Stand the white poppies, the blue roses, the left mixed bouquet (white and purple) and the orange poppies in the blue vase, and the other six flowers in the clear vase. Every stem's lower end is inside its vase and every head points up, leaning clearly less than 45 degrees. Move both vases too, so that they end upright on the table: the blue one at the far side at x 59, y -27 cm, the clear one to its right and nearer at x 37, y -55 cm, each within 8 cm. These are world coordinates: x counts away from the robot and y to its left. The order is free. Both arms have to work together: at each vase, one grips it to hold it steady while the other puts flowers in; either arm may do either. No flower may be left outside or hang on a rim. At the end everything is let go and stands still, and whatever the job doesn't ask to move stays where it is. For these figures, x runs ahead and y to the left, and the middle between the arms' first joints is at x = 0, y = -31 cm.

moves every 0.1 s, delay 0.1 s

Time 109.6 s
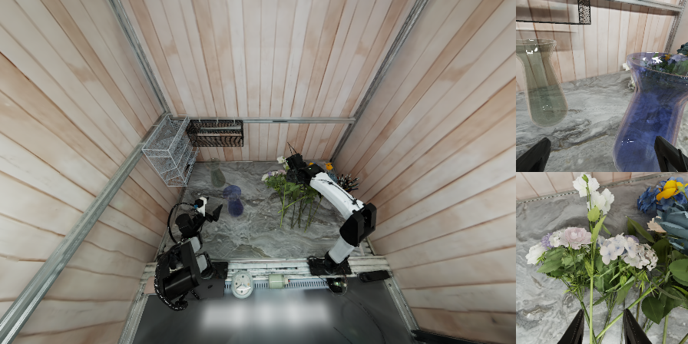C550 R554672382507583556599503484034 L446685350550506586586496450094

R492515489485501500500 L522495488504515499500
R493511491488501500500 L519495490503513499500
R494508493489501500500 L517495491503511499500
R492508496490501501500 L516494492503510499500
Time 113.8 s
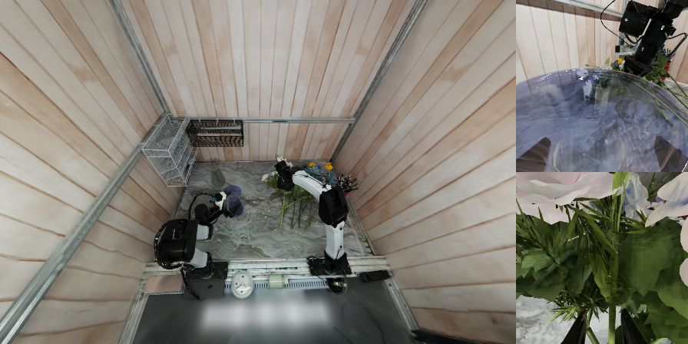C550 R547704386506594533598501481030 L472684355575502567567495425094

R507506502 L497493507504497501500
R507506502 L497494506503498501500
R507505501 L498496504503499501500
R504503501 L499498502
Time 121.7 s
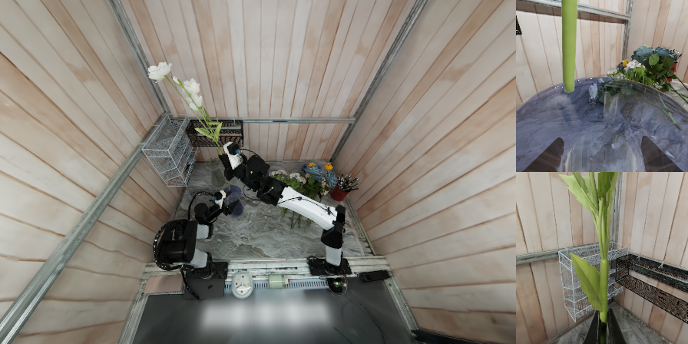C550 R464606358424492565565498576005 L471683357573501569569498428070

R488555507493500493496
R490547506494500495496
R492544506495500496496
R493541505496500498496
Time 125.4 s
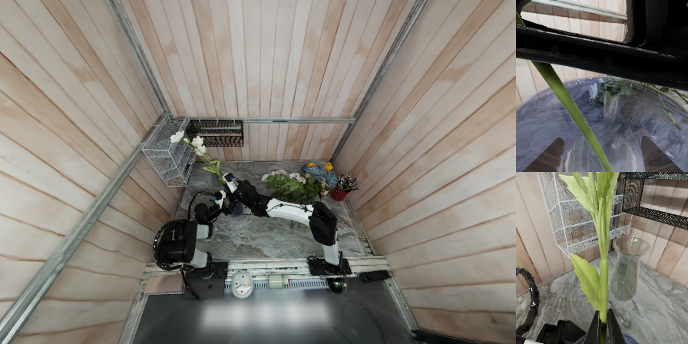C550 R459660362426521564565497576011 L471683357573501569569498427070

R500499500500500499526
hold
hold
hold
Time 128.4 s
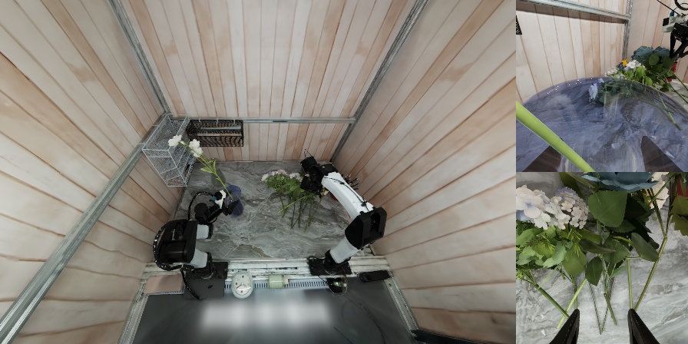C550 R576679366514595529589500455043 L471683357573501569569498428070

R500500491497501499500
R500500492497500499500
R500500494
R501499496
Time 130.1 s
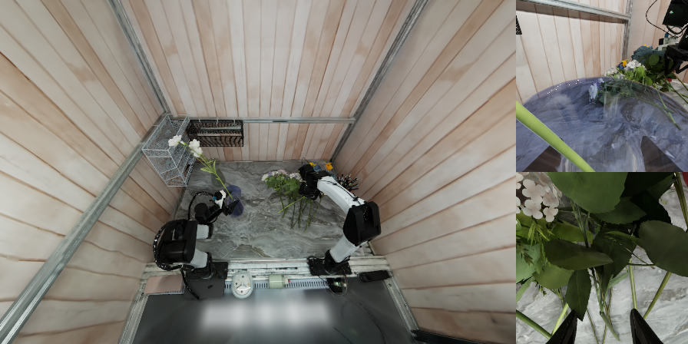C550 R577695366516596523586498449047 L471683357573501569569498428070

R507525510
R506525507
R505522506
R505519505
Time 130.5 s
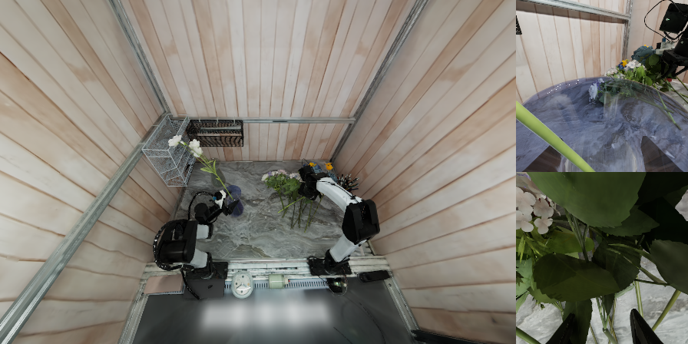C550 R578700368516596525585500448047 L471683357573501569569498428070

R506519504
R506519503
R506520503
R505517502
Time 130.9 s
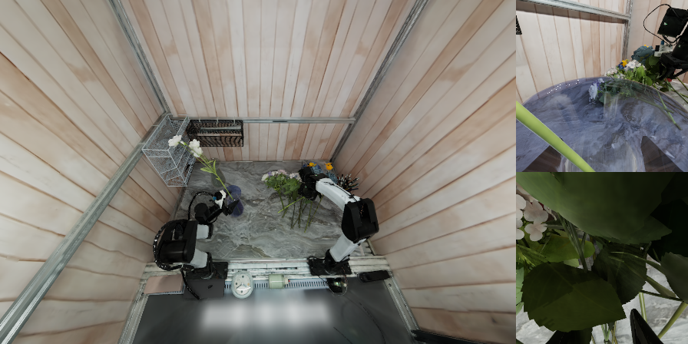C550 R579702370515595526585500447047 L471683357573501569569498428070

R505515501
R504512500
R504511500
R504511499
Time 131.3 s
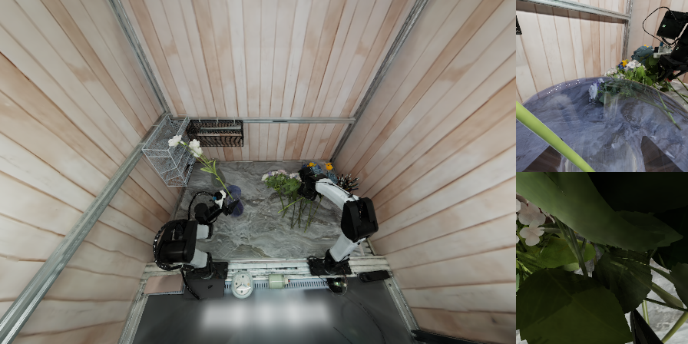C550 R579703370515595526585501447047 L471683357573501569569498428070

R505511499
R504510498
R502506499
R500502500
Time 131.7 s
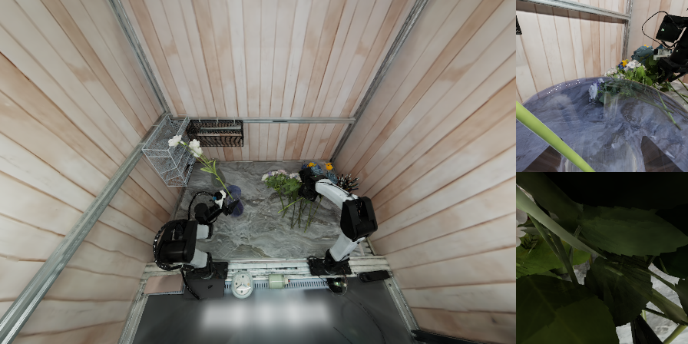C550 R580706370516596525585499448047 L471683357573501569569498428070

hold
hold
hold
hold
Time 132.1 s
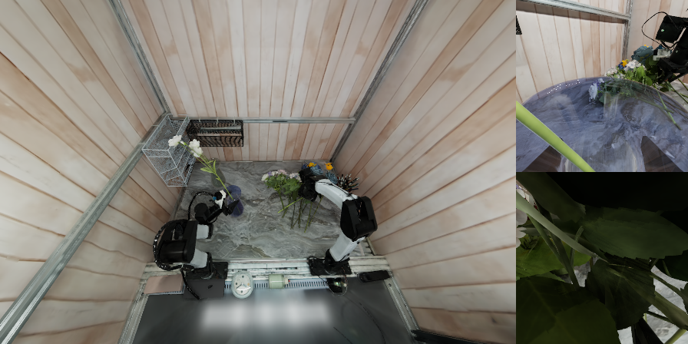C550 R580706370516595525586499448047 L471683357573501569569498428070

R500500499499501500460
R500500500499501500460
R500500500499501500472
R500500500499500500476
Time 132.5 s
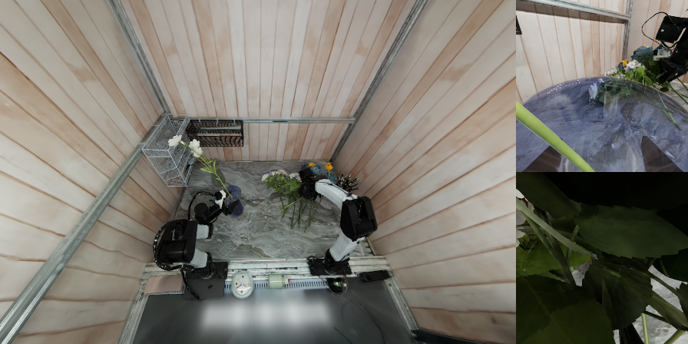C550 R580706370516596525586499448025 L471683357573501569569498428070

R500500500499500500475
R500500500499500500475
hold
hold
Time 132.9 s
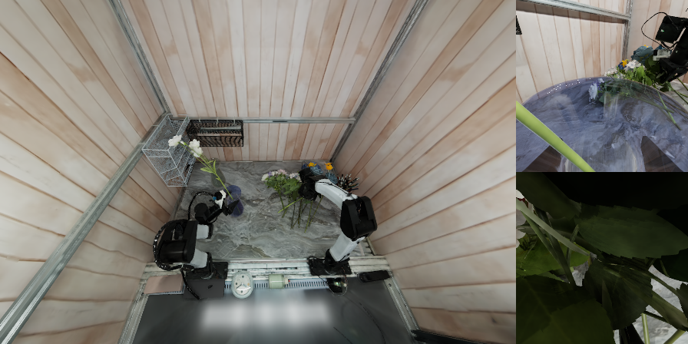C550 R580706370516596525585499448025 L471683357573501569569498428070

hold
hold
hold
R500473496
R500447492
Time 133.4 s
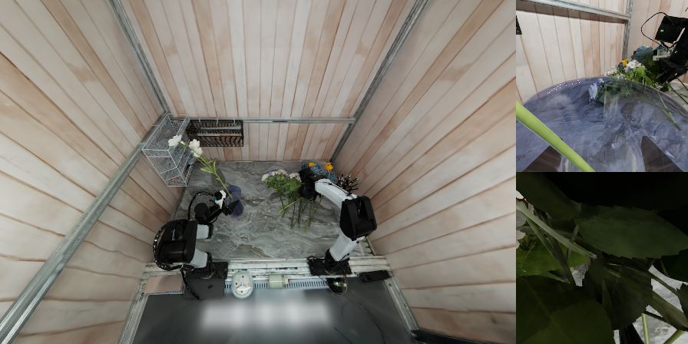C550 R580706370516596524585498448025 L471683357573501569569498428070

R495424490504498501490
R491412487509496501490
R483410479514492503490
R473412476518488504490
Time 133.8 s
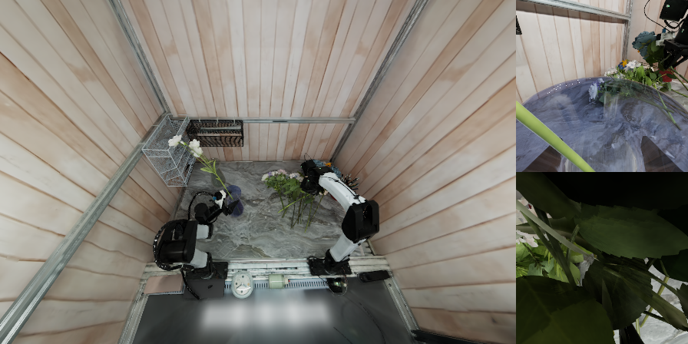C550 R578687369514596526586501450025 L471683357573501569569498428070

R465417476522484505490
R461420478525483506490
R459421481528482507490
R458419484531481507490
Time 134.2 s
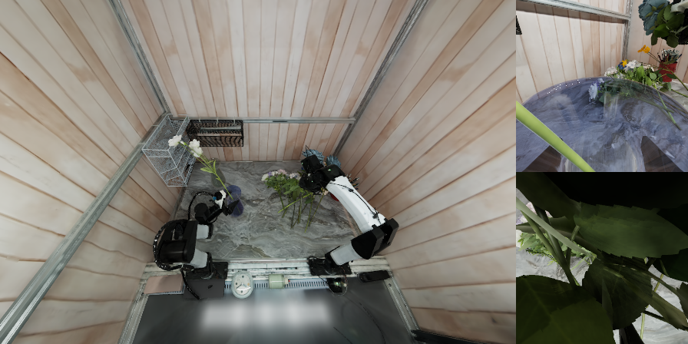C550 R566664362502590544593515466025 L471683357573501569569498428070

R458418486533481508490
R456415489536482509490
R454413490537482510490
R452411491538482511490
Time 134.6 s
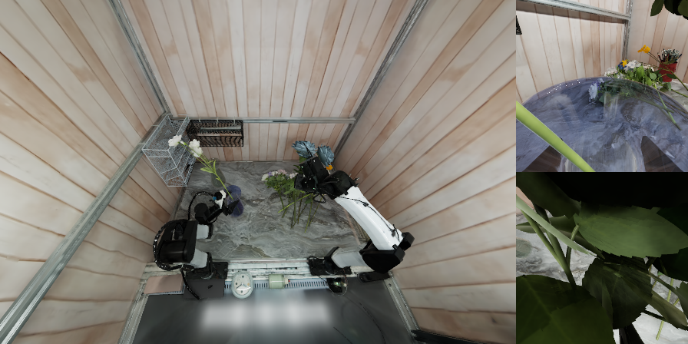C550 R550646355482577562596527494025 L471683357573501569569498428070

R451411490539483513490
R449411488539483514490
R447411485539483516490
R445410483539483517490
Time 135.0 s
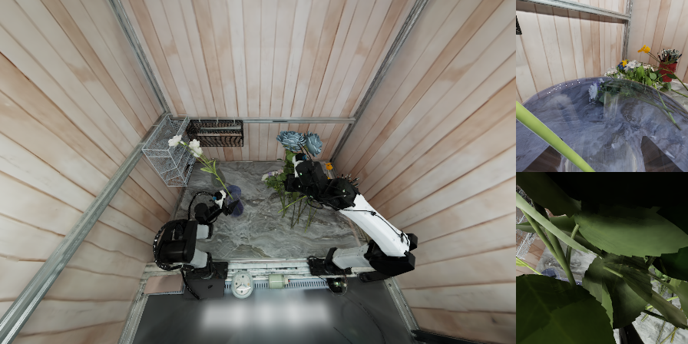C550 R531629349461556573592531525025 L471683357573501569569498428070

R443411481539484519490
R441414480538484519490
R436425485536484519490
R430437489533485517490
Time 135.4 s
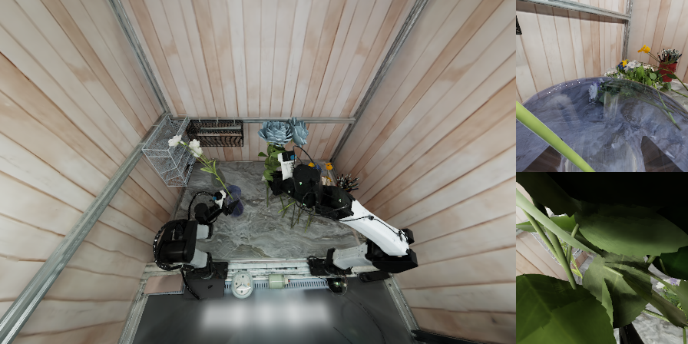C550 R510611341439528574579529554025 L471683357573501569569498428070

R428456502529487516490
R428469510525488515490
R438483523519492515490
R447491530515494515490
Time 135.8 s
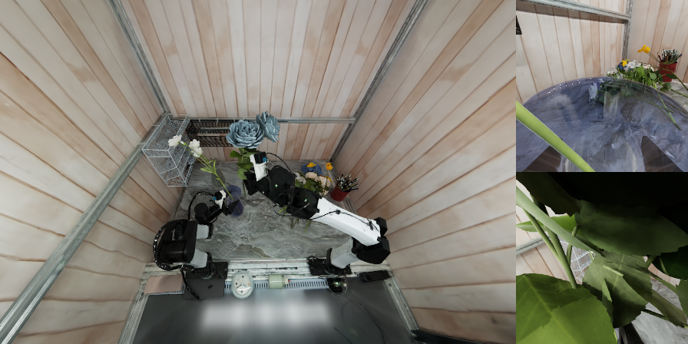C550 R485611344428512568569519570025 L471683357573501569569498428070

R455492535512497515490
R458490538511498516490
R474474522510499516490
R490462506510498516490
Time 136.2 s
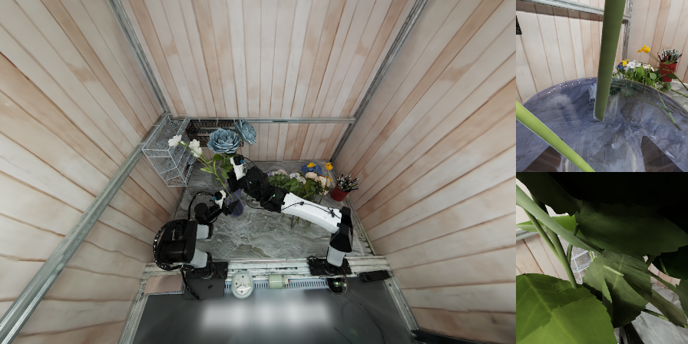C550 R467626357426510567567517572025 L471683357573501569569498428070

R503451495509499515490
R508444493510499516490
R508447493509499515490
R508449493509499514490
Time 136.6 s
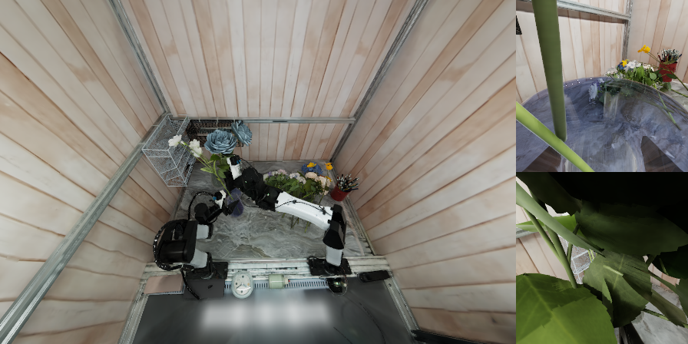C550 R464628359426508566567517573025 L471683357573501569569498428070

R508452493508499513490
R509456494507500512490
R509466495505500509490
R506480497503500505490
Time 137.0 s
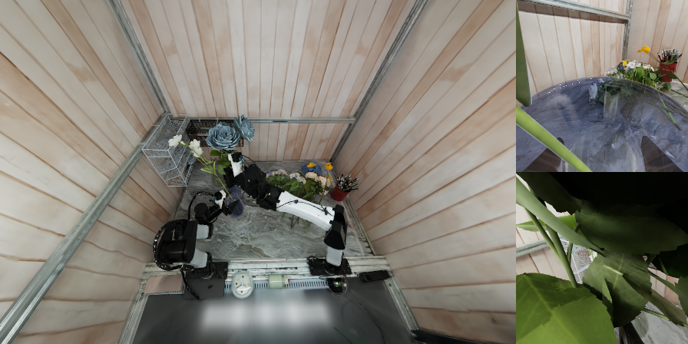C550 R465619358425498566565519574025 L471683357573501569569498428070

R502496500
R497509502
R496514502498500496490
R495514502498500496490
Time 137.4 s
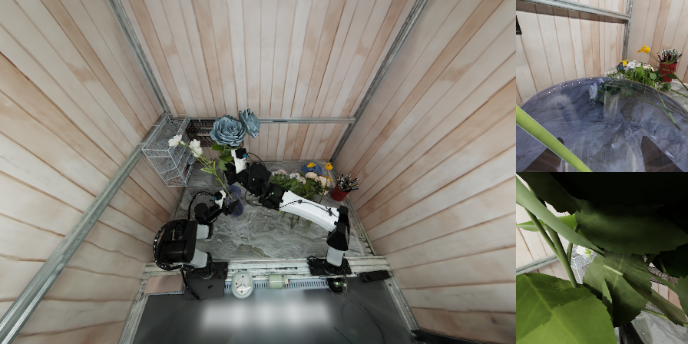C550 R467612358425491566563521575025 L471683357573501569569498428070

R496514502498500497490
R496514502498500497490
R496513502498500497490
R496513502498500497490
R496512502498500497490
R497510502
R497509502
